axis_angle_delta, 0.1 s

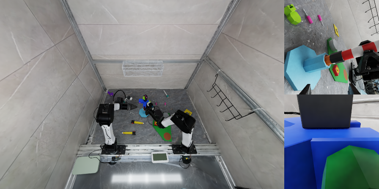R 363 30 169, 80 60 2, 60 -80 0, 20. L 374 130 112, 9 -98 -20, -46 -22 86, 48. Camera -122 65 910, 65 -1 -76, -1 -100 0

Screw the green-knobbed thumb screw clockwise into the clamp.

right position: 0.1 0.1 0.2; rotation: 0.51 -0.71 0.48 0.2; gripper: 0.0
left position: 0.0 0.0 0.0; rotation: -0.91 -0.01 -0.42 0.1
